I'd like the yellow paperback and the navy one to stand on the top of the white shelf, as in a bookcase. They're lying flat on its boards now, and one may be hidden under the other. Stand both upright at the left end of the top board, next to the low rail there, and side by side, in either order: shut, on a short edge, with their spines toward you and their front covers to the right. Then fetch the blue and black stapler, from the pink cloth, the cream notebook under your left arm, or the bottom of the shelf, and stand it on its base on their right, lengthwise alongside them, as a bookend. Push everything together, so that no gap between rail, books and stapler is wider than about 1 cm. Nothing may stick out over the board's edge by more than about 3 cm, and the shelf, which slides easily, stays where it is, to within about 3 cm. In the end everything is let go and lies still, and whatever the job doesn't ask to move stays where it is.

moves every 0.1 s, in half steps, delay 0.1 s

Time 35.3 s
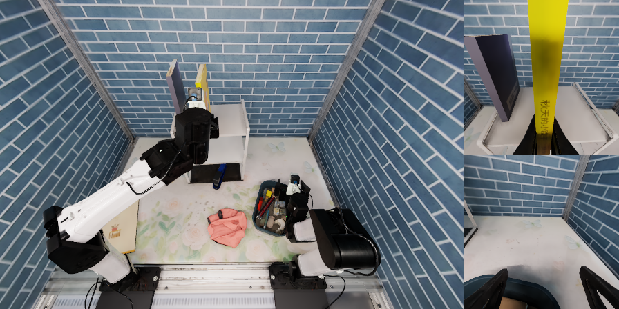C550 R569673356518521596598488484093 L476586368497510599600499503016

L470446566517500499490
L463450555517498495490
L459452542518500492490
L465452524518500490490
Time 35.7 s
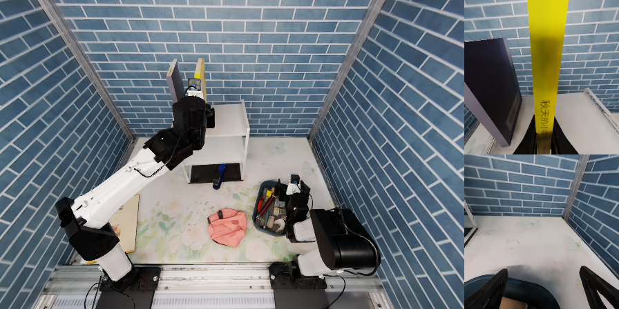C550 R569673356518521596598488484093 L472586380496510599600504504016

L465458515517498488490
L468464507515498489490
L469468505515498489490
L466468502514498492490
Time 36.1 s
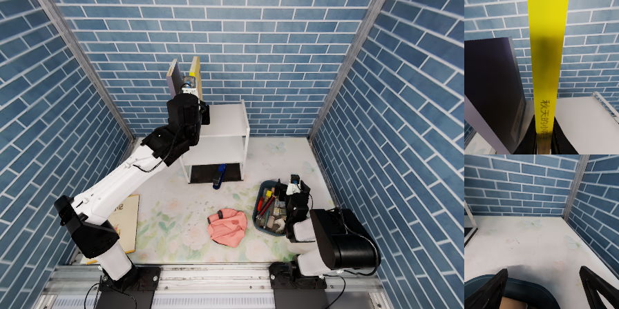C550 R569673356518521596598488484093 L468586384495508600600504505016

L464470498512498493490
L463470494510496493490
L465470494508496494490
L465472494507496497490
